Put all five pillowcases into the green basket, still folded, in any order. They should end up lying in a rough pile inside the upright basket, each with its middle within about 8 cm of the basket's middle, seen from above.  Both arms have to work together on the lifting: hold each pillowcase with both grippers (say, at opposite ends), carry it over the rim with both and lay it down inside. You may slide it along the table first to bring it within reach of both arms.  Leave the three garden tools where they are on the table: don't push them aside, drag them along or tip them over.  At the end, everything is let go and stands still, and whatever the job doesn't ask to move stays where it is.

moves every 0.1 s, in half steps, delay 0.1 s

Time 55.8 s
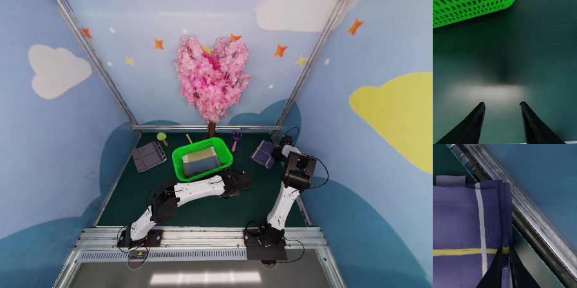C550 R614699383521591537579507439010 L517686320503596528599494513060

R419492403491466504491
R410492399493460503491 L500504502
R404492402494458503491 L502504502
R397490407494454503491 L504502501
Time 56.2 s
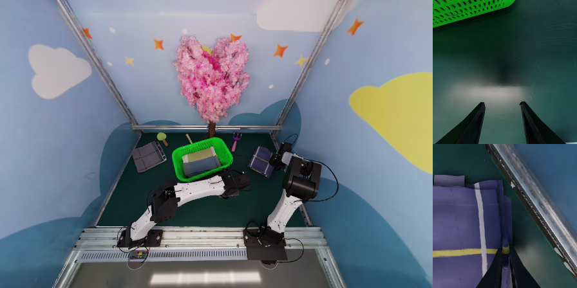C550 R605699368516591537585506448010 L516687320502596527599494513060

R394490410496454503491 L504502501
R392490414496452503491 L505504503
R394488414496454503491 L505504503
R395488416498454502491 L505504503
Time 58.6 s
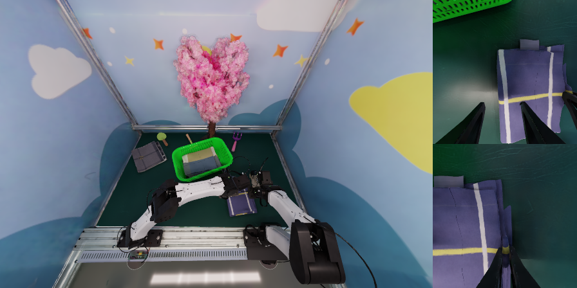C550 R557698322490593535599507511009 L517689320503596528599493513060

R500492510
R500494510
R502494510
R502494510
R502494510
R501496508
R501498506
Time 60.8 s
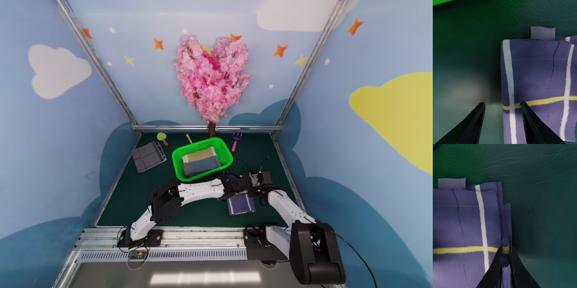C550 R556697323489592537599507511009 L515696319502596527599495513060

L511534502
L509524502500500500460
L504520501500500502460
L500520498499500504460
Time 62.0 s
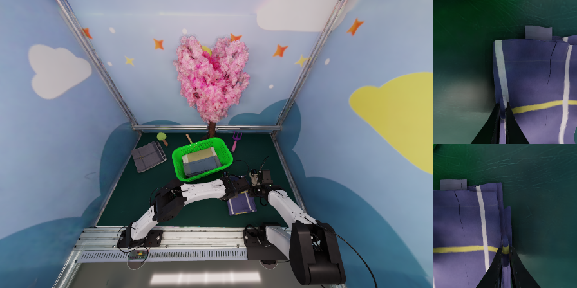C550 R556696323489592537599507512009 L517698320503596528599493513009

R500412498500494500491 L499392494
R500408498 L495380495502494498492
R499430494 L489398494500494500492
R499450492 L486416492
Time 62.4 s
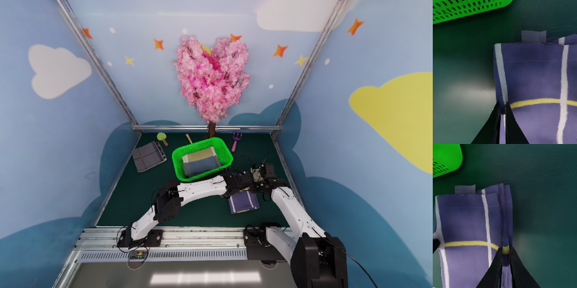C550 R556683325489592537599506515009 L519687321502596528599493515009

R498474490 L484440493
R498484490 L486458492
R498490490 L491464494
R501492492 L495464497
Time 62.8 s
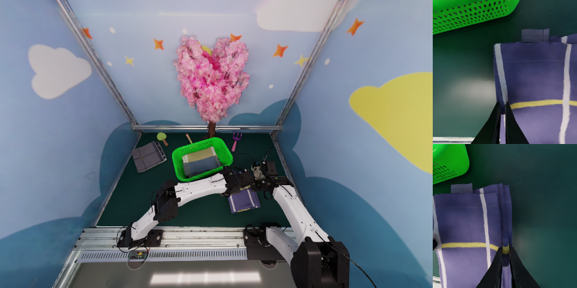C550 R556679325488592536599507515009 L517682320500596527599496516009

R501490496 L496464499
R502490498 L498464498503498495492
R502492498 L500466500503498493492
R502494500 L500468500503498493492
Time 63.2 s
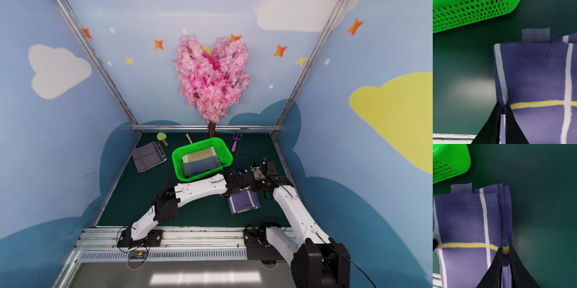C550 R555679324487593536598507516009 L517682319499596527599497516009

R502496502 L500472502503498493492
L502480502
L503492504
L503502504
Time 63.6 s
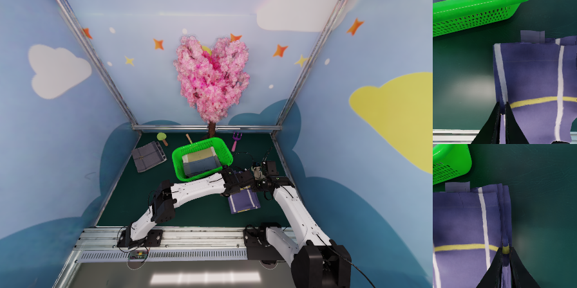C550 R555678324487592536599507516009 L517678319501596528599494516009

L503504504
L503504504
L503504504
L503504504
L503504504
L502504502
L502504502
L500504502
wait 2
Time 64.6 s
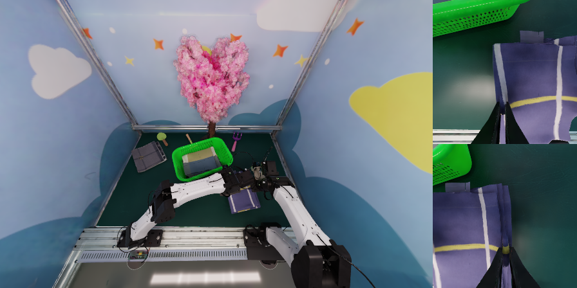C550 R555678324487592536599507515009 L517678319502596528598494516009

L498504500
L498504500
L498504500
R499488504500496500491 L496490501500498502492
R498476509500492500491 L496478501500494502492
R482442522500484500491 L487442505500486502492
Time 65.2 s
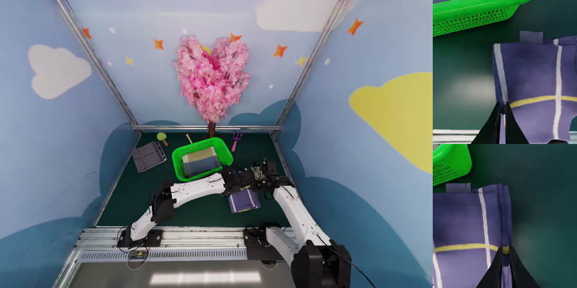C550 R555677324487592536599507516009 L517677319502596528598493517009

R467416533500476500491 L475412509500480502492
R433410553498476500491 L438416528497478505492
R404422565496478503491 L404438540494480511492
R386456578493484503491 L376470556491486516492
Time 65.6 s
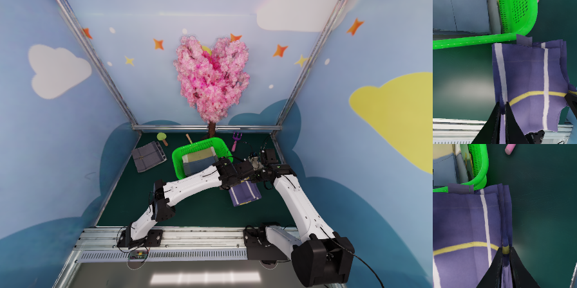C550 R549663333485591537596505527009 L514663324503595531595488528009

R386478586493492503491 L370466569494492509492
R389494594494496501491 L375466582496498503492
R392498599496498499491 L385470595500500498492
R395500605498498498491 L395482603500500498492
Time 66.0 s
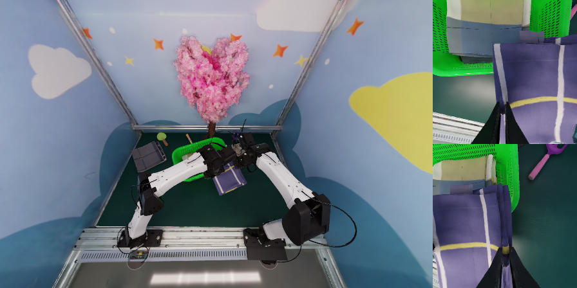C550 R529658349480592534593507535009 L493659336495596528593494537009

R398504606497498496491 L397494605500500498492
R405510601495496497491 L402498598500500498492
R408512596493496495491 L405496589500500498492
R423516579493496495491 L420494574499500496492
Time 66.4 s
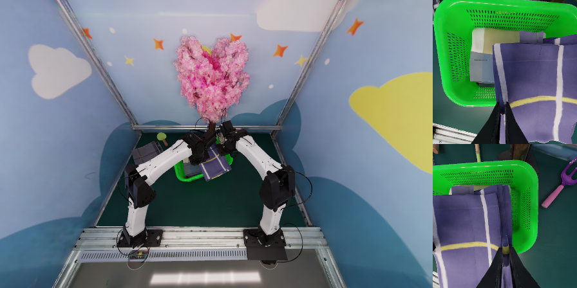C550 R506657371477591534591508541009 L471659356491596527590496543009

R434520563493494495491 L434496559499500496492
R457542541493496495491 L457518541499504494492
R469560530493498493491 L469540532497504496492
R486594513491498494491 L487576517497506496492
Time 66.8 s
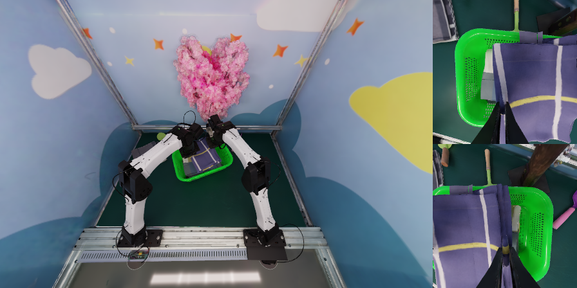C550 R495660381475591533589508545009 L461660365491596527588495547009

R495616507493500495491 L498594511499506496492
R504618501 L506594509503506493492
R505604503 L509576515507506493492
R502564510506498501491 L508548521511504494492
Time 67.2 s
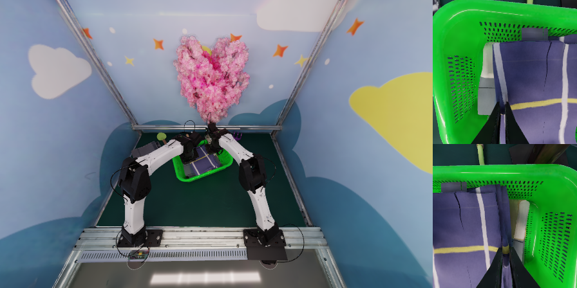C550 R494678381478594528590508544009 L459678364490597523589498546009

R501546508506498501491 L508534521509504494492
R503528506506498501491 L507520517507504495492
R503520507 L507512517507504497492
R503510506504498499523 L507506515506504497524
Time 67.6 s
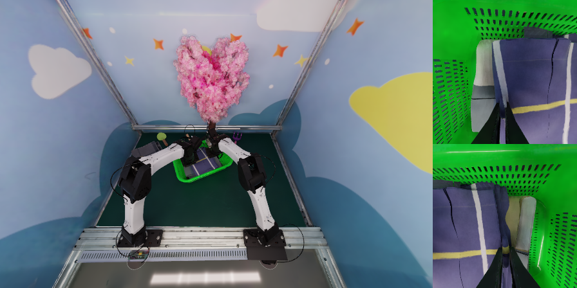C550 R494686381478593529590508544009 L459684365491597524589496546009

R505508503504498499523 L508502513506502497524
R504506501502498500518 L508502511504504497518
R503508495 L508502509504504497500
R504508491 L507502507502506498500
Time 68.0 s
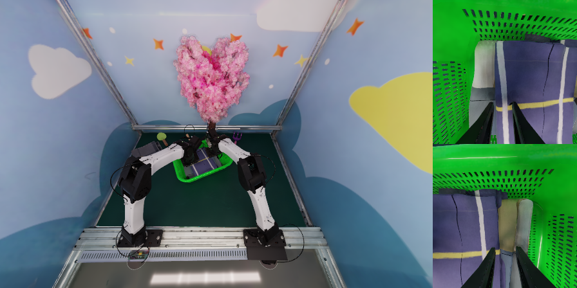C550 R494686383478592532590507543031 L459684365492596526588495547032

R504508491 L507502505502506500500
R504508491 L507502505502506500500
R501502494 L505502503
R499498496 L504502501
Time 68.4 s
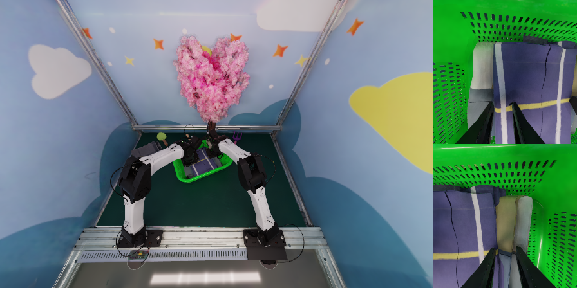C550 R495687383479593531590506542031 L459684366493596527588494547032

R497494496 L502502498
R495494497 L502502498
R497494496 L502502498
R497494496
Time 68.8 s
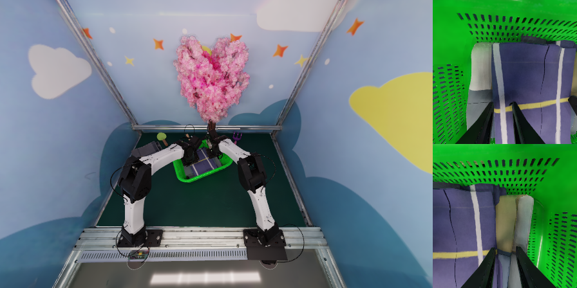C550 R495688382479593530590506544031 L459685366493596527589494545032

R498494498
R498494498
R500494500
R500494500
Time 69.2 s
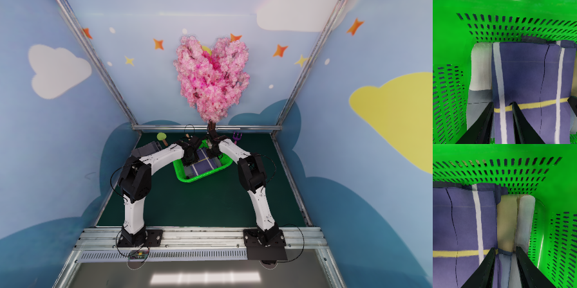C550 R495688382478593530589507544031 L459685366493596527589494545032

R500496500
hold
hold
hold
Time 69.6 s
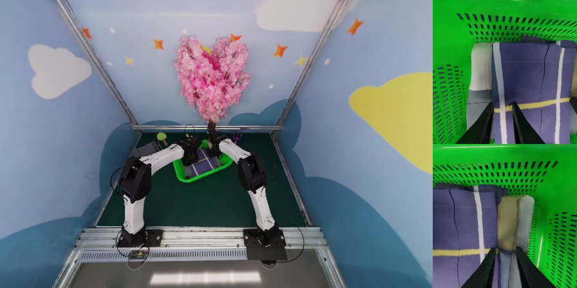C550 R495687382478593530589507544031 L459685366493596527589494545032

R500486498 L500486500
R498472498 L498470500
R488432488501498504500 L475432507
R476392480504496509500 L454396515502500498500
R451370454503496518500 L401388527504498497500
R426366428502496522500 L357392529506498497500
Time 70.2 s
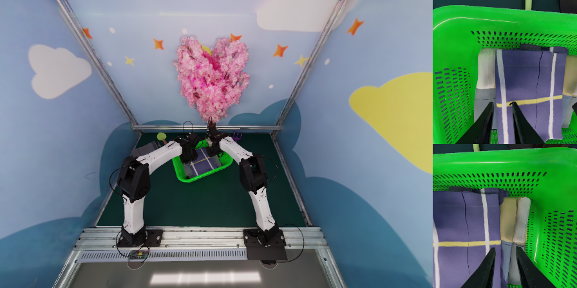C550 R494678381476592530589508545031 L456678368493596526589494546032

R400388403500496522500 L326420524504498497500
R390412392497498519500 L321448521502500498500
R392438390496504513500 L326484514498502500500
R397454395496510509500 L333506509496504501500
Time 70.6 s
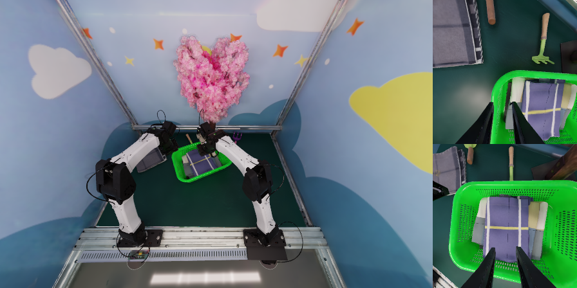C550 R479659367465588532585516550031 L427666375492595529585491552032

R400466401499518504505 L337520508496504501500
R401468405502522500505 L336520514500502500500
R402480408506526497511 L337528518502502500512
R402500410507528493508 L339544518500500502512
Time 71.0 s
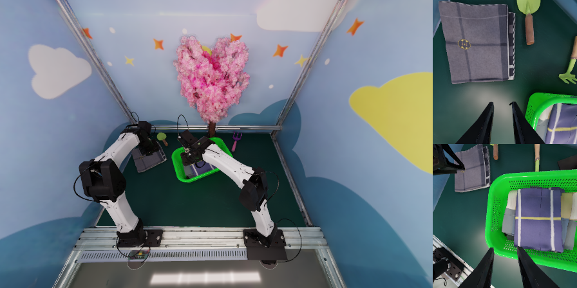C550 R461652348462587532585519549037 L397669375491596525582493557034

R405562416503532485512 L342566517496500501515
R410618421500534478509 L347572520496500503509
R429670436499534474513 L368566525500500502513
R442686450502532477509 L389558525503502504508
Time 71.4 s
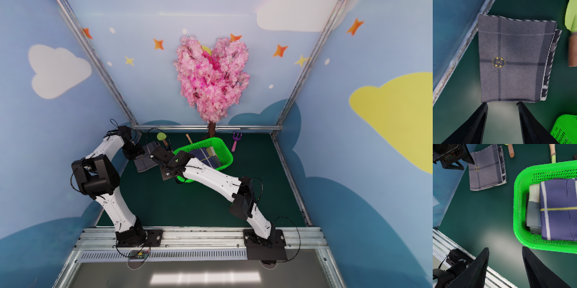C550 R443655330466587537589516544053 L370680374489598519578497562054

R461674475505528485505 L424546526505504503500
R468658494509522492500 L446538526507504503500
R477622508510518498500 L470524526506504501500
R480592514509514502500 L482514524508504501500
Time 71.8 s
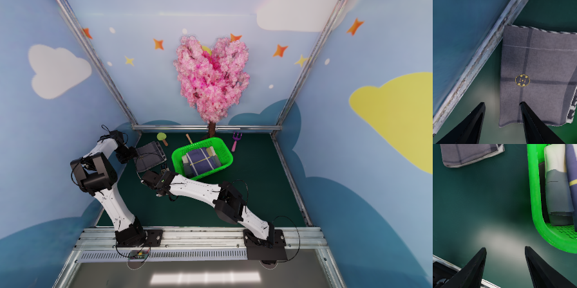C550 R438678322478590538593508536059 L357688374488598517577499564059

R482558513509510502500 L490506522506504501500
R484542511508508501500 L490502520506502501500
R489538508507506497500 L491504516
R495542505505506495500 L491504516
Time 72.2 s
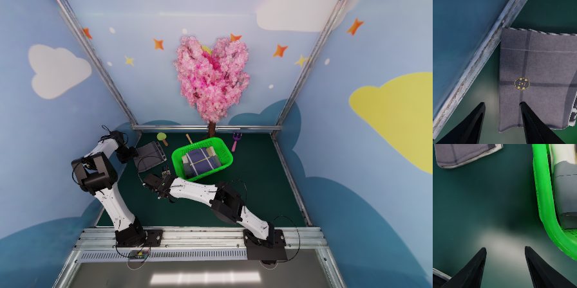C550 R436682323476588540594510533059 L357689375488598518578498562059

R497544505505504493500 L492504514
R499544504505504493500 L492504514
R500540502503504493500 L492504512
R502524500 L495500507
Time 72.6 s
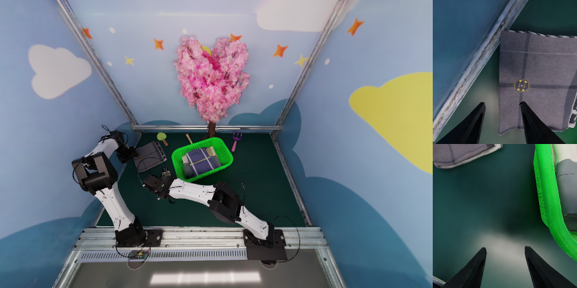C550 R436686323478588542594509532059 L356689376488597519578498562059

R502508502 L497498505
hold
hold
hold
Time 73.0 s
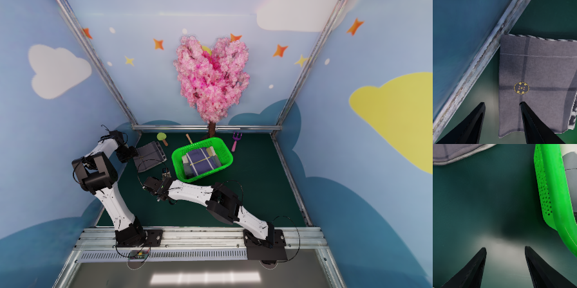C550 R436688323479588543595507531059 L355689377488597520578497562059

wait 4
L498514500500502500500
L496526501500504500500
L498542500
L499556496
L502562491
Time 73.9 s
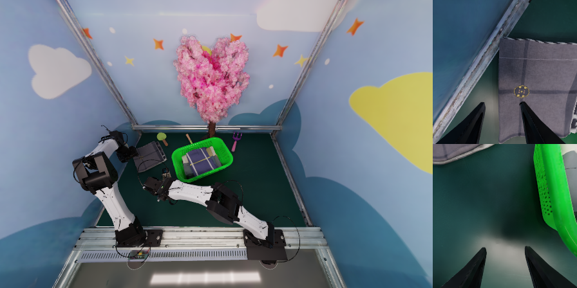C550 R436688323479588543595507531059 L355691378487597522579497561059

L502562491
L501548494
L501538496
L501526496500500498460
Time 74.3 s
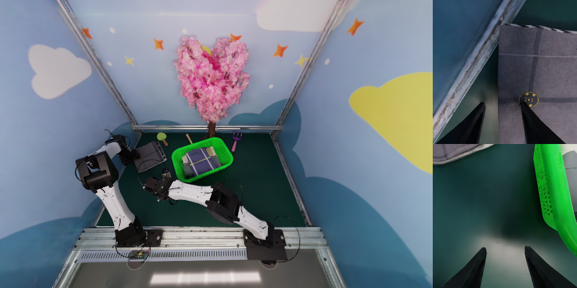C550 R436688323479588543595507531059 L355698378488597521579497561059

L504524491498500498460
L504524487496500499460
L503526481494500499480
L505526481492500499491
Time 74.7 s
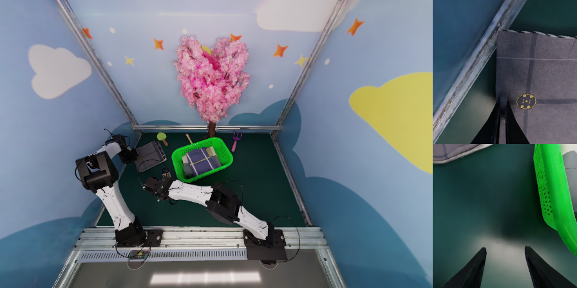C550 R436688323479588543595507531059 L355698380488596524580495560010

L505526481491500498491
L505524481491498498491
L505506475491500498491
L509488470493500497491
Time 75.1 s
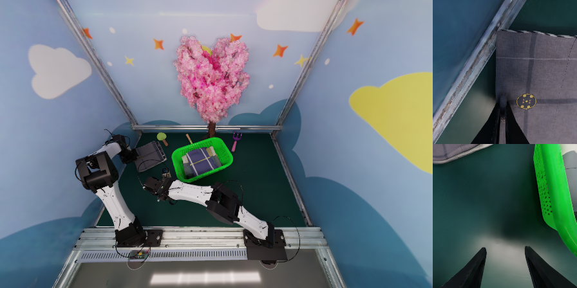C550 R436688323479588543595507531059 L355699380488596524580495560010

R500500500 L516488446491502498491
L524488422491504498491
R500502500 L535488392491508498491
R500504498 L541486381494512499491
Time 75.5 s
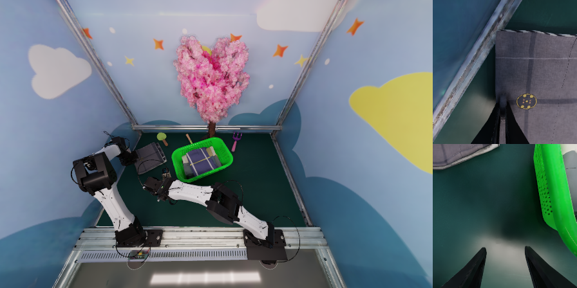C550 R436688323479588543595507531059 L357699372488596524581495559010

R500504498 L548484375496514499491
R498504500 L551484379498516498491
R496502503 L553484382498518498492
R496502503 L556482386500520500492
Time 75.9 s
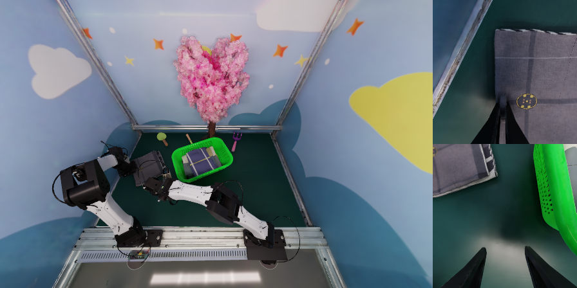C550 R436689323480588542595506531059 L363699353489597522583497555010

R496504501 L558482387502520500492
R494504501 L563482389502522500492
R493502503 L566482394502522498492
R491500504 L566480398504522499492
